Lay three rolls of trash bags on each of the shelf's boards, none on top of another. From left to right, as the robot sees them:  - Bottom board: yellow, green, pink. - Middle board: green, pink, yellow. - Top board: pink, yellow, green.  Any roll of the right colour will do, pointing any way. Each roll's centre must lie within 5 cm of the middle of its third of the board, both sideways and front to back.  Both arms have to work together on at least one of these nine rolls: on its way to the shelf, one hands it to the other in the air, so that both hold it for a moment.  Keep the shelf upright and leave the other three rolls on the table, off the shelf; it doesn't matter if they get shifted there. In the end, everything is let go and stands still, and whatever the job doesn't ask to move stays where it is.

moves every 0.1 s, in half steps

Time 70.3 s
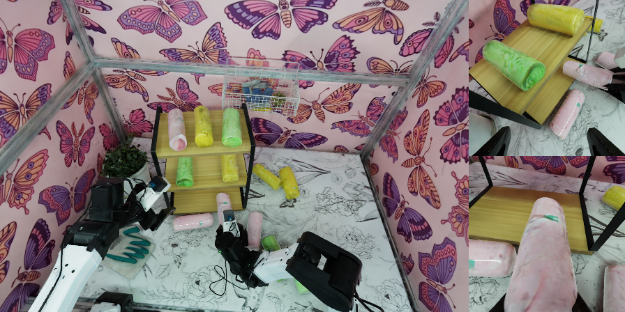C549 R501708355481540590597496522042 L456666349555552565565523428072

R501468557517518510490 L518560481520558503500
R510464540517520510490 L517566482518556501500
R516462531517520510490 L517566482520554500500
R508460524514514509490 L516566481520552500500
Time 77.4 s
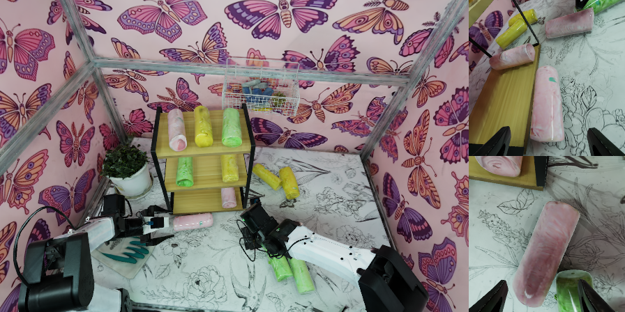C549 R527704341491588547597497524069 L455701347583544533514541410072

R557500442456484488500
R549498445463486491500
R541494451470488493500
R534490459474490495500
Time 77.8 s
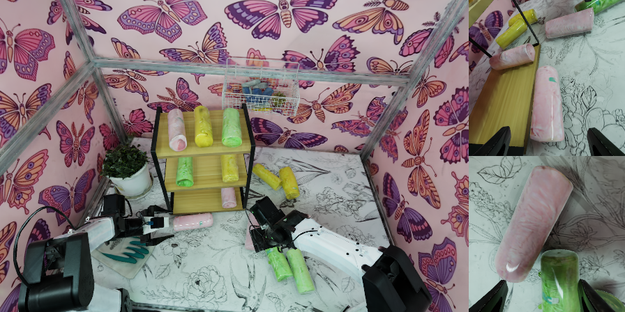C549 R534705337493595531596498529069 L455701347583544533514541410072

R531488464478492494500
R526486468482494496500
R526488468482494496500
R529490468481494494500
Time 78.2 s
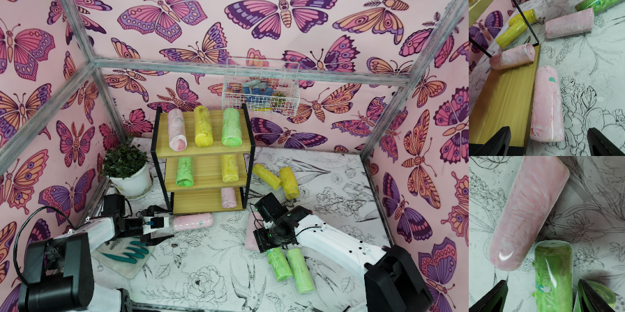C549 R536705335493597524595499532069 L455701347583544533514541410072

R527490472484494495500
R521492474486496495500
R515494474489496496500
R513494475489498496500
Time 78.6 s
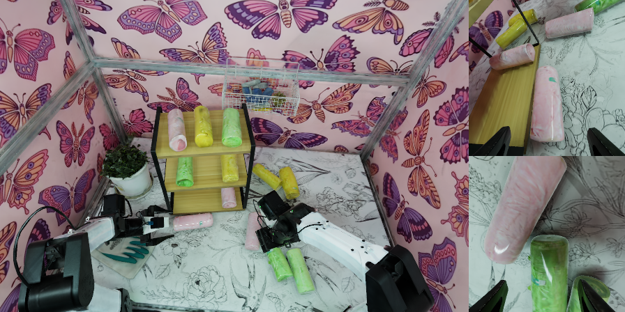C549 R538704335493598521594500533069 L455701347583544533514541410072

R512494479492498496500
R510494480492500496500
R510496483495500496500
R508496487
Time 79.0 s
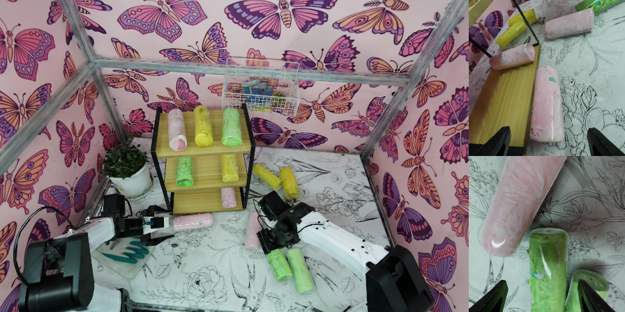C549 R539704333494598517594499534069 L455701347583544533514541410072

R504494495
R500494497
R500496500
hold
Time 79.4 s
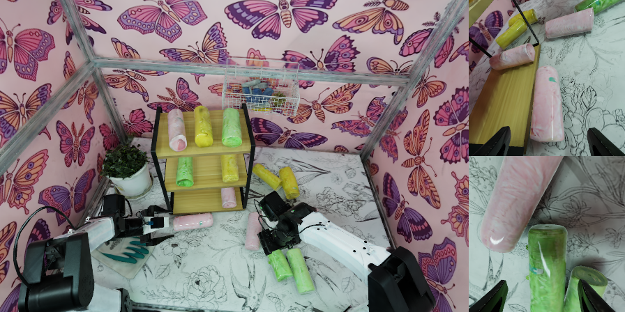C549 R540704332495598517594499534069 L455701347583544533514541410072

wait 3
L504512502500498500500
L506522505
L514542509503498500500
L520558513
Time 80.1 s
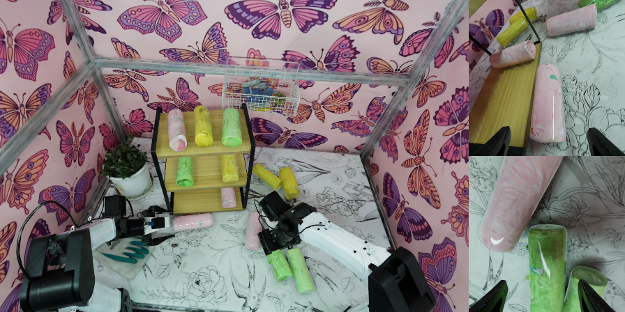C549 R540704332495598517594499534069 L456704348583544534515541410072

L524564519
L520558530504496502500
L513548533506494505500
L510542530506494505500
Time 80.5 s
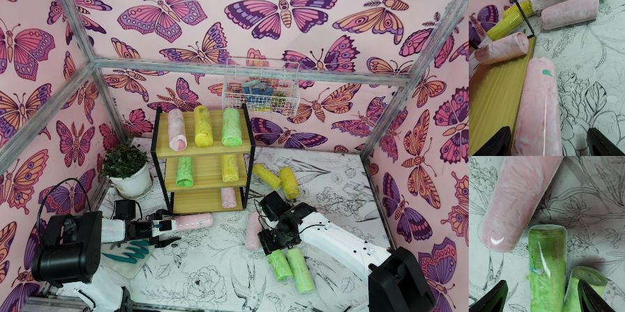C549 R540703332495598517594499534069 L459713351584543533515540410072

L507530525505494506500
L506526518504496505500
L500524517502496506483
L499526518502496506483
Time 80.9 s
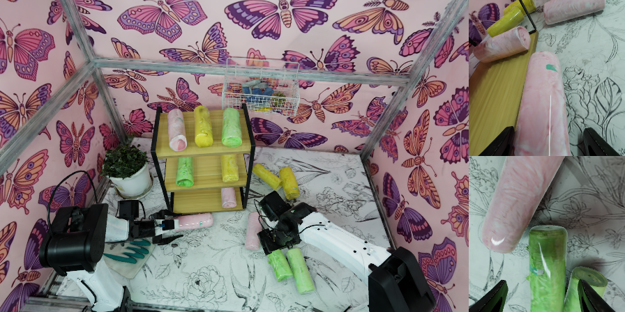C549 R539703332494598517594499534069 L460716354584542533515541410061

L498520517502496506487
L498512517502496506495
L498504514502496506470
L500506510502496506472
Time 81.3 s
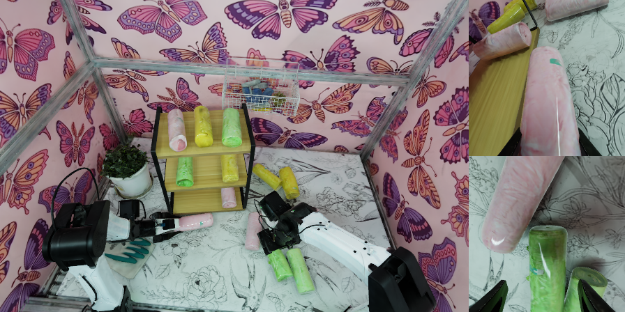C549 R539703332494598517594499534069 L460717355584542534515542411040

L499508506499496506482
L499508506499498506487
L500508503499498506487
L500508503499498506487
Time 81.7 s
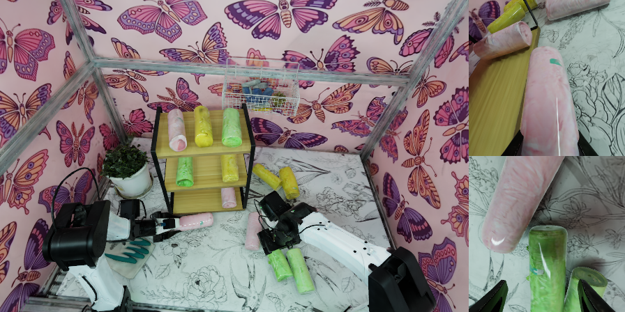C549 R539703332494598517594499534069 L460717355584543534515542411038

L497494500
L496482498
L492458493
L491436492
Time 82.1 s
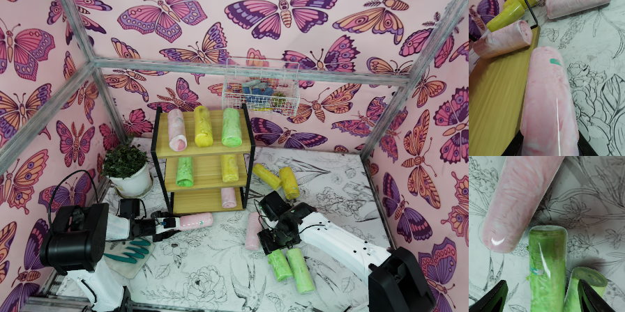C549 R539703332494598517594499534069 L460716355583545535515541410038

L504436472503500498490
L520450450504502495490
L530470427501502492490
L537480417500502490490
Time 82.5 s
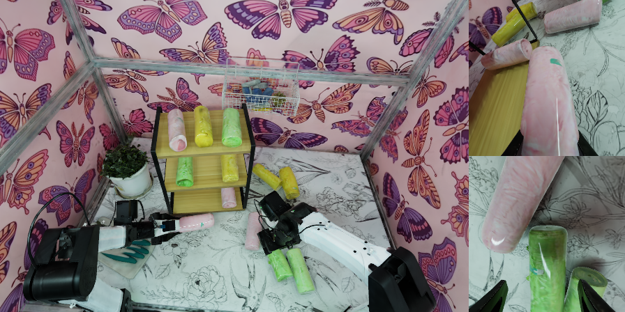C549 R539703332494598517594499534069 L462708348583544535515543411038

L537464429504498489490
L537448442509492488490
L536436458509486486490
L533434467504480482490
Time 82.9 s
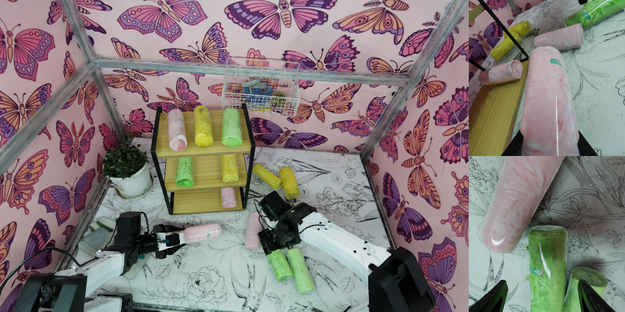C549 R539703332494598517594499534069 L469701337584539538518546413038

L528430481497472480490
L524426489496464478490
L519422498493458478490
L514426505489454476490
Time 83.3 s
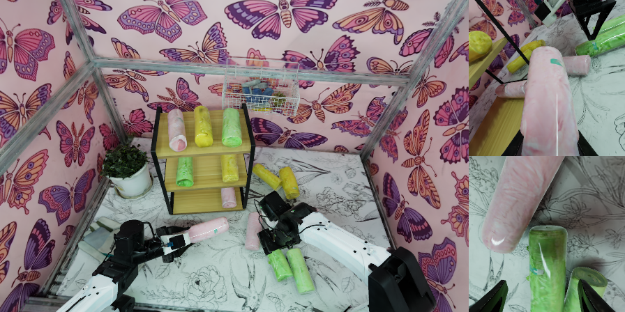C549 R539703332494598517594499534069 L475688333583529549532546418038

L502436513482450476490
L497436520483448478490
L493430528486446478490
L492420529492446479490
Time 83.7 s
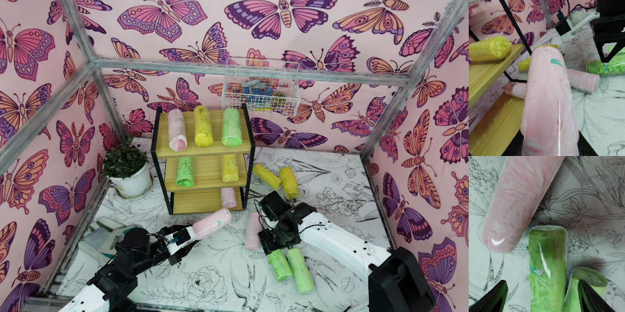C549 R539703332494598517594499534069 L479681332575527560550536421038

L486420531494446479490
L481420532496444478490
L479424536494442479490
L478428537494440479490
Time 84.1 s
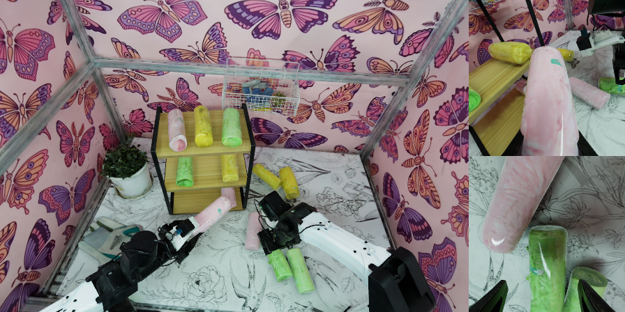C549 R539703332494598517594499534069 L481672333564526572567528431038

L477440542493438480490
L475448544493436480490
L477454545493436480490
L478456547493436480490
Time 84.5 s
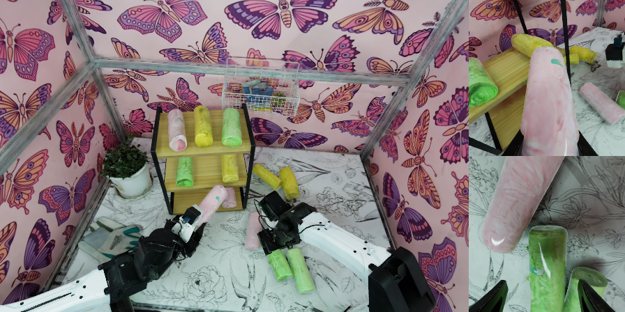C549 R539703332494598517594499534069 L482669338545530584583521448038

L479458548494436479490
L482462549494436479490
L484466552493438480490
L487466555492440479490
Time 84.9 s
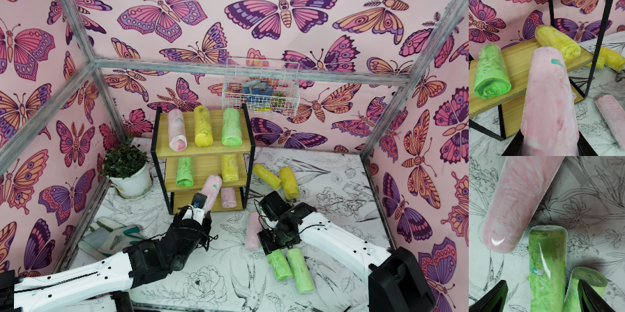C549 R539703332494598517594499534069 L483668345522536591595515471038

L489468558494444479490
L489472556497448482490
L486476548499456486490
L484472542506462488490
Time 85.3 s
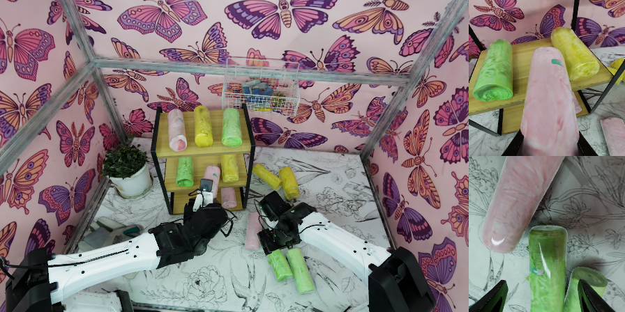C549 R539703332494598517594499534069 L486666353506540592599507491038

L484470535510468490490
L483468530514472492490
L483468528514476492490
L484466525514478495490
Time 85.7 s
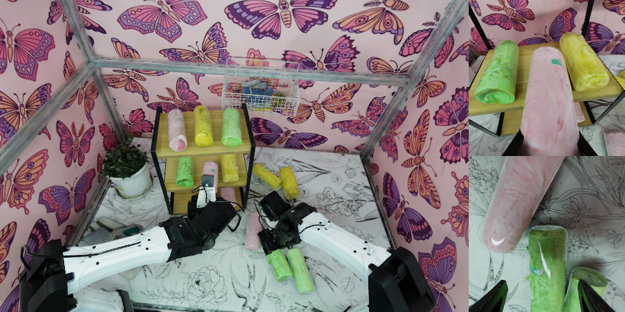C549 R539703332494598517594499534069 L487666356498538592600506500038

L488458527517480492490
L491452527517480492490
L488456521515482494490
L486462518514484495490
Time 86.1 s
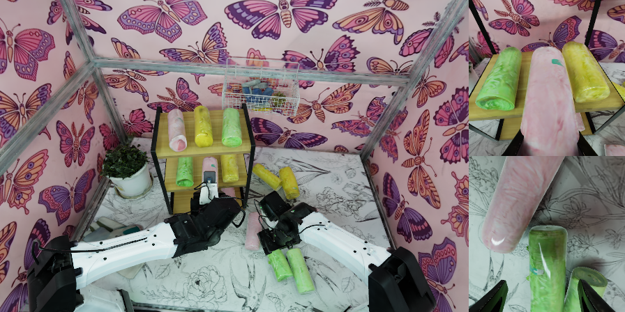C549 R539703332494598517594499534069 L488663359494535593600504505038

L484468512512488496490
L484472509509490496490
L484474509509490496490
L484474509509490496490
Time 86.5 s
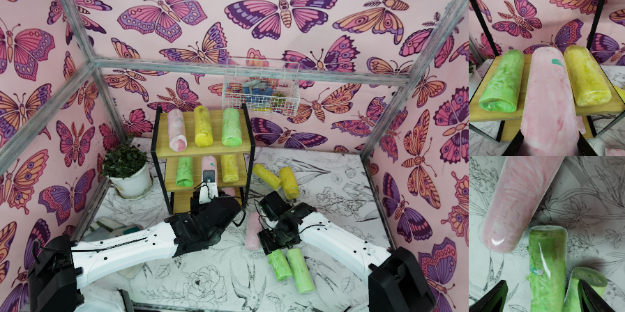C549 R539703332494598517594499534069 L487663359492533594600504507038

L486476508509492496490
L492480506506494495490
L497486502
L498490501
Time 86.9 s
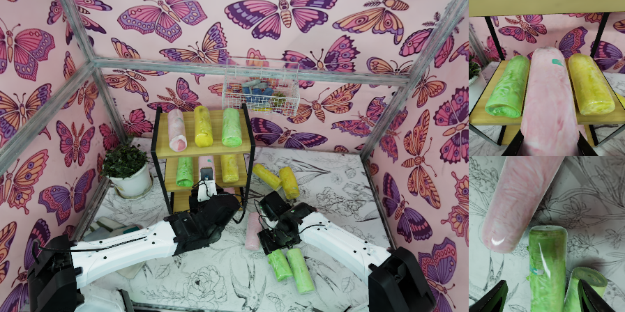C549 R539703332494598517594499534069 L486660360489531595599502510038

L499496498
hold
hold
L497508512
L495514526
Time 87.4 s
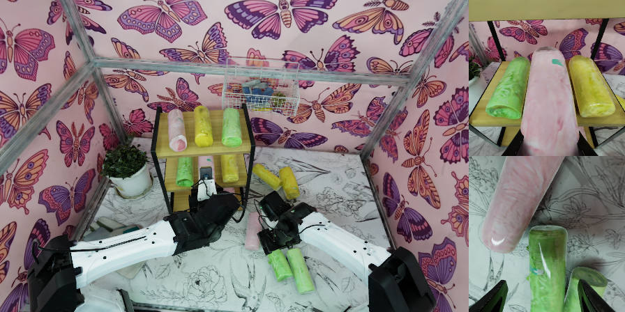C549 R539703332494598517594499534069 L486660360489530595599501511038

L493528548
L499544561498506501490
R504510502 L507564565495510504490
R509520506 L514572565495512506490
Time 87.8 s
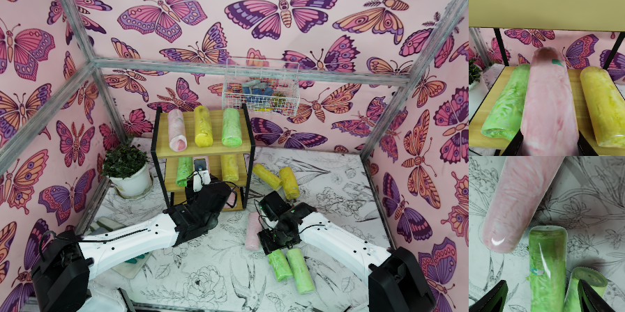C549 R539703332494598517594499534069 L481661369485528595599498516038

R512536509 L518562554494514505490
R513548510 L519552546495514504490
R506554511 L520540530497514502490
R500558510 L512540526494512505490
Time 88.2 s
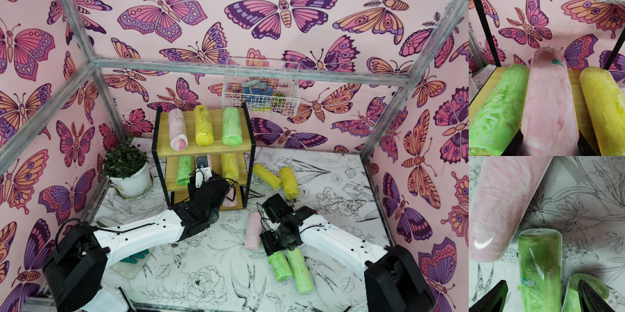C549 R542708333494598518595499532069 L482665376487527595599497515039

R497558510 L508540521492510509528
R497554510 L507540520490510510528
R497546510 L506540518490510510519
R496542508 L506542518490510510500
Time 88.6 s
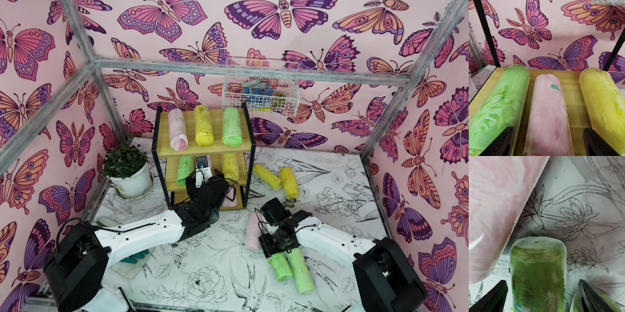C549 R541715334494598518594499533069 L482665376487526596599496515065

R498536507 L507540500490510510500
R500534503 L510540480490510510500
R498528501497496500460 L512532453490510510500
R498522497497496500460 L516524428489510508500
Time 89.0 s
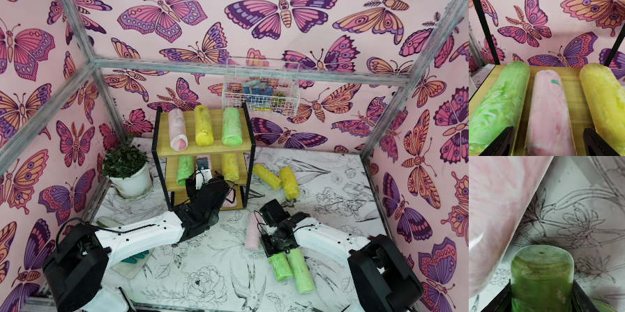C549 R541717335493598519594500533046 L483666374488527595599497513065

R496520495497498500474 L518516411490510507519
R495518494496498498485 L516516408492508506519
R495518494496498498485 L510534410490508510510
R496518495496500498485 L510546410488510511500
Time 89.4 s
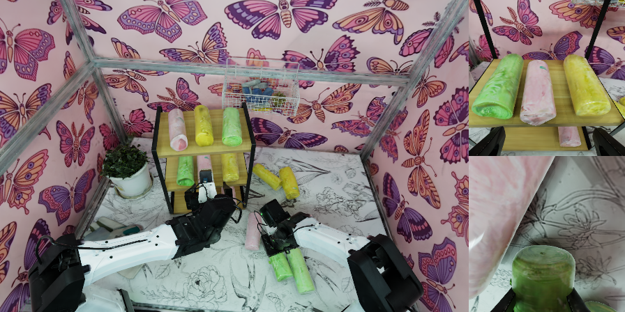C549 R540717335493598519594500533040 L488663360494527596600495507083

R496518495 L511550409488512511500
R496518495 L513548408488514511500
R496504495 L512550410491514512500
R498492494 L512552413491516512500
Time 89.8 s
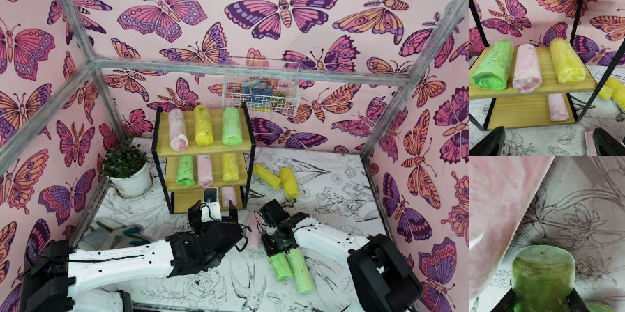C549 R540718335493598519594500533040 L493666346503529596600495498083

R497468492 L510554414492516513500
R497444492 L510552414492516513500
R492422499499508498490 L510550420494514512500
R485410504501518502490 L506550428494514512500
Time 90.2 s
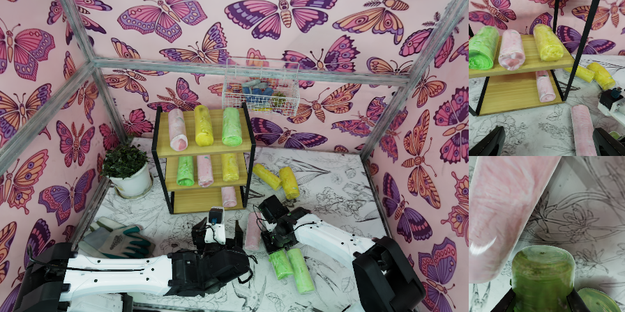C549 R539711335494598518595500532040 L498669333513531594599495488083

R483416508500528500490 L504552432495512514500
R486428508500536497490 L507554432496514515500
R488444511501544494490 L508556431496514515500
R488460517501548494490 L511558432498514517500
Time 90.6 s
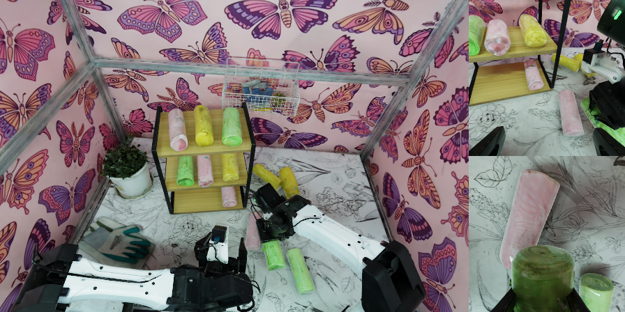C549 R534699339494597523599502517040 L502672322521532592598493480083

R487476520500550493490 L512560436498514517500
R487484522501552494490 L513558438498514517500
R483486520502552496490 L514554442499512516500
R477484520503552498490 L515550446499512516500
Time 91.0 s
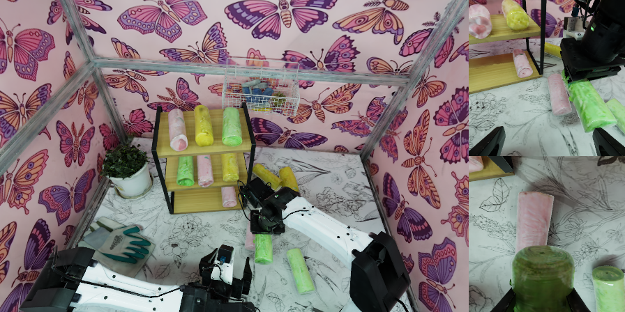C549 R530696342500597524600501494040 L506679312528534590596495472083

R474484512500548497490 L513544455501508514500
R471482505500544497490 L512540463502508513500
R476484491496534495490 L506536475502504513500
R482484483494526495490 L499532486502502513500
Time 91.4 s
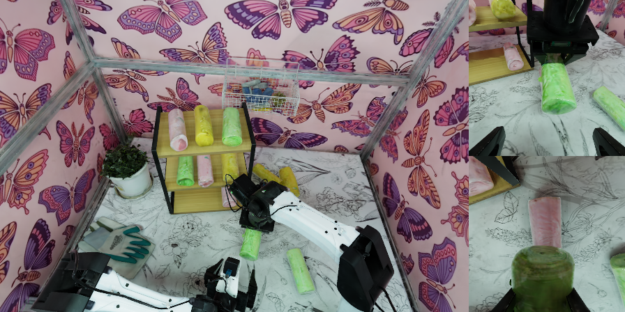C549 R523693343502597524597504476040 L509683307531535588595495468083

R491488482492520493490 L497526492502502513500
R497490482492516493490 L495522494502502513500
R500494483494512492490 L494520492504502515500
R497496482494508492490 L492520493504502515500
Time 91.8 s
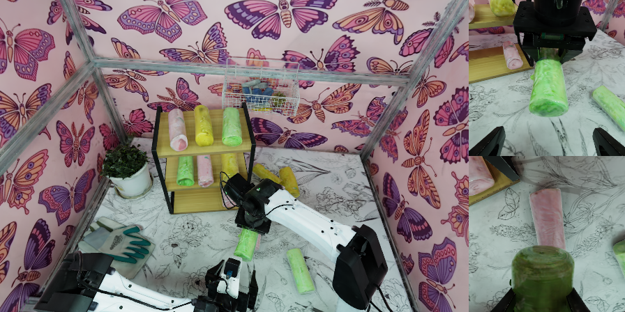C549 R521691341504598521595503469040 L510683307531535588595495469083

R497494482492506493490 L492520493504502515500
R495494484492504493490 L491520494504502515500
R498496487494504495490 L492520496504502515500
R500500487495502494490 L492516496502502513500
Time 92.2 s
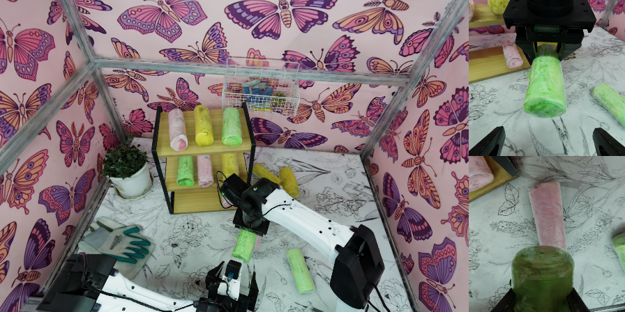C549 R520690340505598519595501468040 L510685306531535588595498468083

R503502490496502495490 L492510499503502510500
R502502493496502495490 L494506499502502506500
R502502496 L496504501
R502502496 L496504501
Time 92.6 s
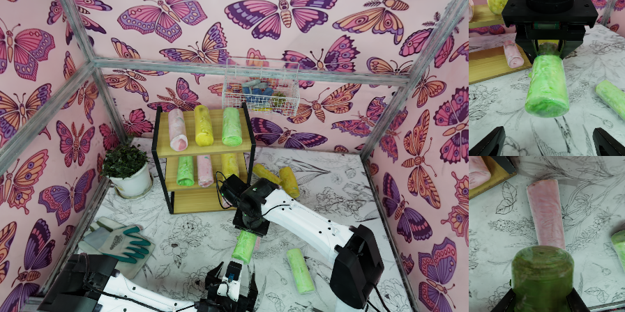C549 R520690339506598519594501467040 L509685306530535589595500468083

L496504501
L498504501
hold
hold
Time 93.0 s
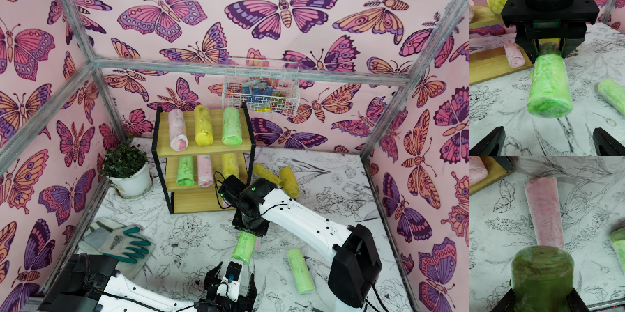C549 R520690338507598517594499467040 L509686306530535589594502467083

hold
hold
hold
L503504510
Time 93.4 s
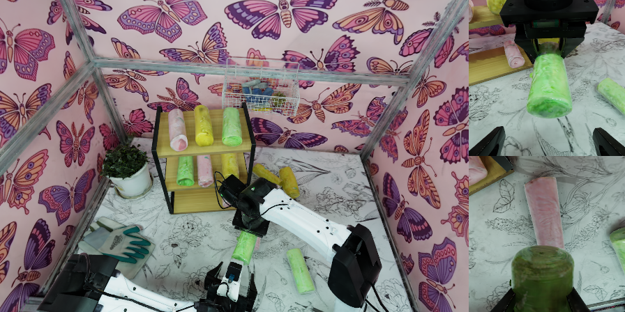C549 R520690338507598517594499467040 L509686306530535589594502467083

L507508520
L514514535498502497500
L522514549498504494500
L529512551495506494500
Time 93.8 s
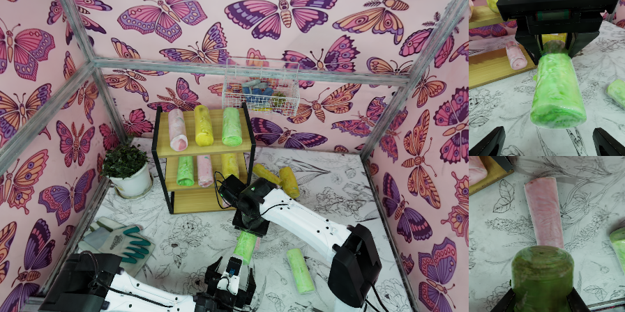C549 R520690338508598517594499467040 L508690312528534590595505468083

L539502545494508492500
L543492533494508489500
L538496527496508491500
L528502514495508494460
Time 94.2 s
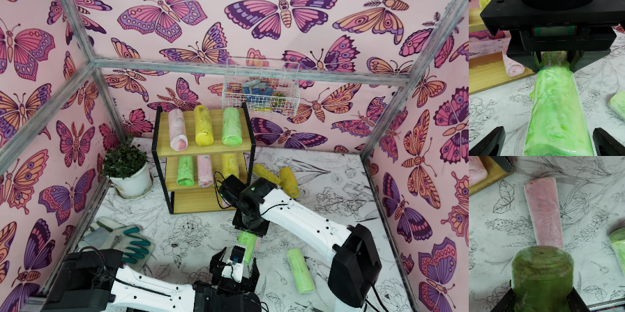C549 R520690338508598518594499467040 L512689318530533590595502468074

L522508509495508496460
L517508502493508498460
R506502498 L510510503494504499478
R505502496 L510510503494504499485
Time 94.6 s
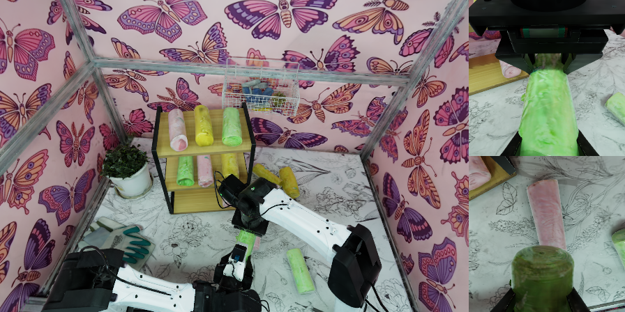C549 R520689339507598519594500466040 L513688319531533589594501466039

R505502496 L510510503494504499486
R505502496 L508508501494504499486
R504502495 L507508500496504501490
R501502494497496500540 L506508498
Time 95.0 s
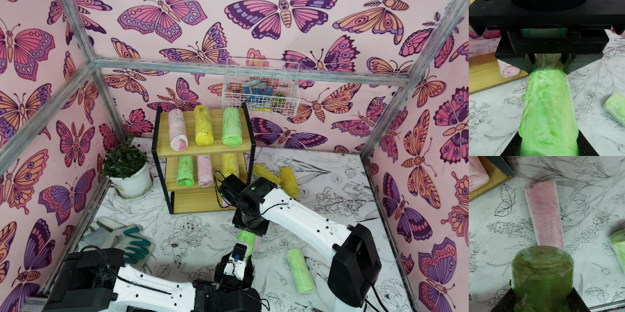C549 R521690339508598519594499466046 L514689319532534588594500465039

R501502494497496500540 L504506499
R498502494498498501528 L502504499
R496500498 L499494498
R497500500 L497490500
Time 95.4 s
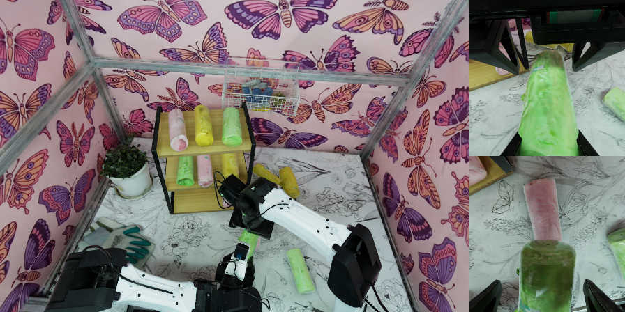C549 R521690339508598517595498468080 L514691319534537587593501463039

L497490500
L497490500
L496492501
L497492502
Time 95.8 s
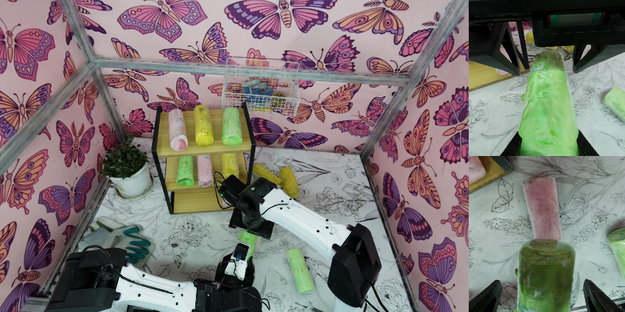C549 R521690338508598517595498468080 L514691319533536587593501464039

R496488501 L496492501
R496478498 L496494498
R494456495 L493494488
R494436492 L492496476
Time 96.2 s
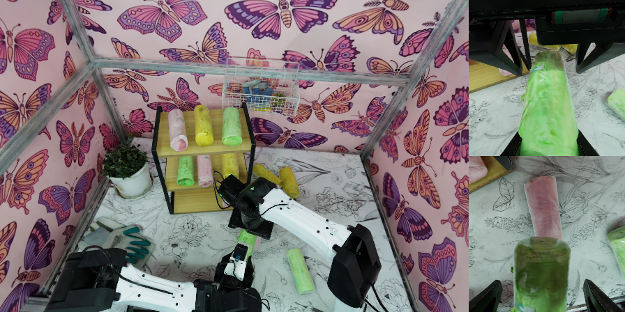C549 R520688338508598518595498468080 L513691318532535588594502465039

R503428500506500501505 L482502476499498496490
R515436504509498498505 L472506483501494494490
R537460519516494495500 L456518508502488493490
R551470537526490495500 L445528527504486492490
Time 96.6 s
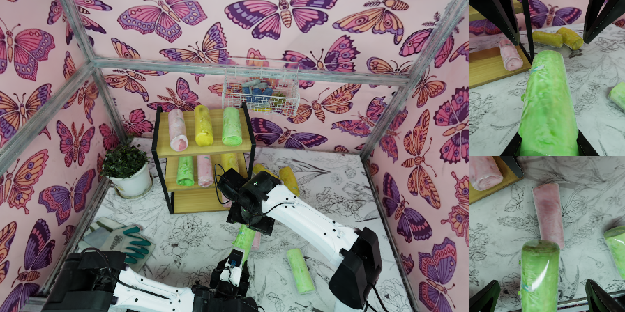C549 R520681338506598521595501470084 L509693316530535589594503467039

R559484555534488495500 L443532543504482492490
R561496571538488497500 L449526556503480488490
R554504582540486497500 L459516561502480486490
R547508585543484497500 L460516560503482488490
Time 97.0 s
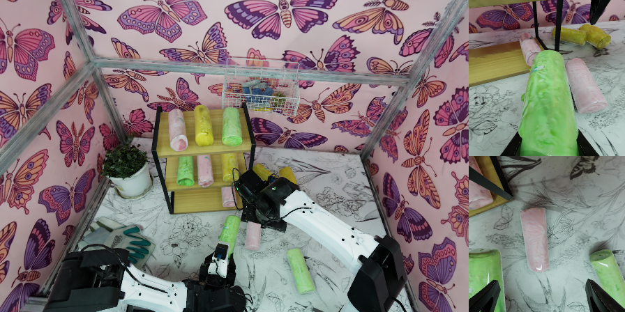C549 R531684344507594533597501475084 L499699325521533592597502477039

R544504587546484498500 L461516562501482492490
R540500590547484499500 L463516563499482496490
R540498593548484501500 L465514567499482498490
R541496594550484500500 L468514567499482498490
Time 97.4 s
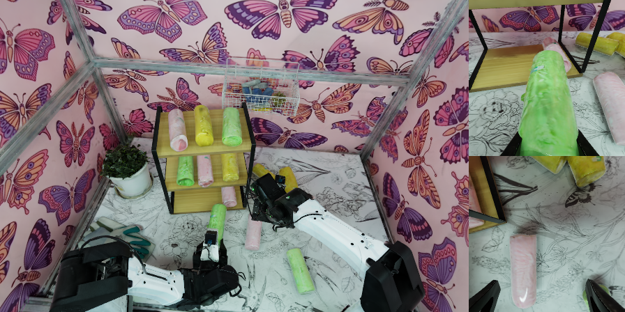C549 R539690353505588546598503482084 L491700336508531595600500492039

R540494593550484500500 L472514569498484501490
R538492594550486500500 L477510570498486501490
R536486593552486499500 L485508574497488500490
R534484592552486499500 L495504576499490498490
